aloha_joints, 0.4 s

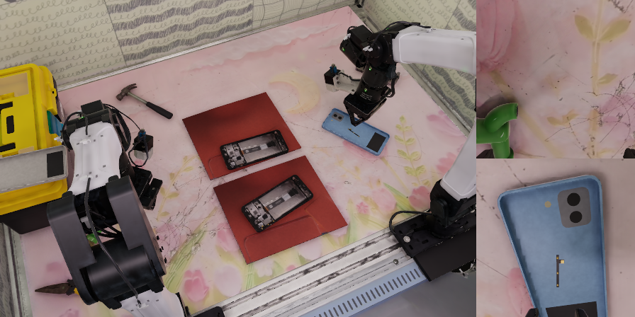R joints 6 99 67 -58 1 -16, 298 -274 64, 0 -1 -100, 37 -93 1, 25. L joints -1 96 70 -64 -2 39, 291 300 88, -2 0 -100, -65 -76 1, 89. Camera -122 236 837, 47 -21 -86, -40 -92 0
[-0.024, 1.681, 1.217, -1.122, -0.029, 0.685, 0.99, 0.105, 1.727, 1.172, -1.013, 0.014, -0.281, 0.28]

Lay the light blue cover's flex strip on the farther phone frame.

[-0.024, 1.681, 1.217, -1.122, -0.029, 0.685, 1.00, 0.098, 1.745, 1.084, -0.910, 0.014, -0.288, 0.27]
